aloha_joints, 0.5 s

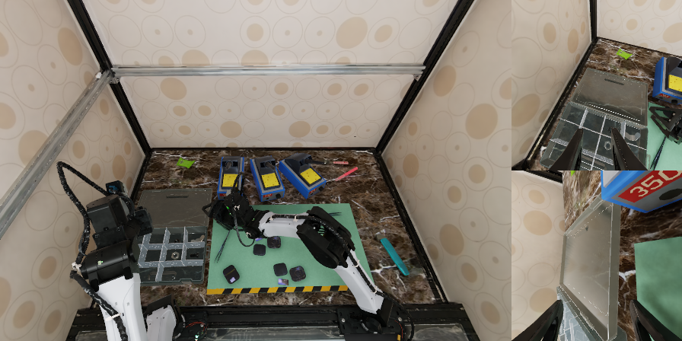R joints 55 135 90 15 -6 74, 360 215 59, 43 76 -49, -5 -52 -86, 67. L joints 23 44 63 -55 3 1, 229 385 291, 75 26 -61, 33 -94 0, 28. Camera -118 64 898, 63 -2 -77, -2 -100 1
[0.405, 0.769, 1.099, -0.966, 0.047, 0.019, 0.30, 0.958, 2.359, 1.577, 0.268, -0.106, 1.293, 0.73]

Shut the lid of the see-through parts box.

[0.405, 0.769, 1.099, -0.968, 0.046, 0.019, 0.29, 0.996, 2.493, 1.710, 0.303, -0.075, 1.310, 0.73]
